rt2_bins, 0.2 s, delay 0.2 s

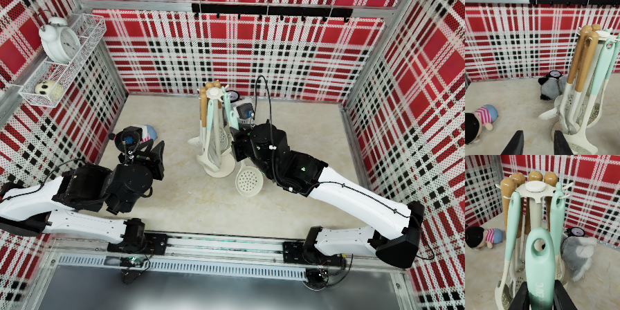R 244 -24 362, 82 50 -27, 53 -85 4, 19. L 174 189 366, 97 -15 -17, -15 -99 0, 30. Camera -196 -35 885, 56 3 -83, 6 -100 1

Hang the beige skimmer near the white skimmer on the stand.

0 133 129 127 127 128 128 255 128 128 128 128 128 128 174
